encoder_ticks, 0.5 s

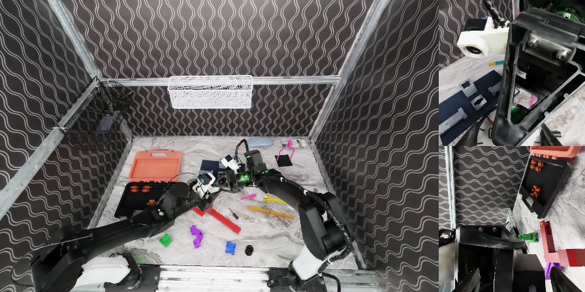R joints 24 98 62 -10 -68 33, 292 -8 197, -13 95 -27, 27 -23 -94, 69. L joints -47 75 37 19 1 4, 284 5 196, 64 -69 -34, -75 -66 -7, 55. Camera -82 -44 870, 66 4 -75, 3 -100 -3
2321,3159,2757,1934,1279,2423,69,1515,2906,2470,2265,2056,2095,55

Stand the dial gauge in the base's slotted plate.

2331,3150,2735,1975,1304,2443,69,1515,2906,2470,2265,2056,2095,14
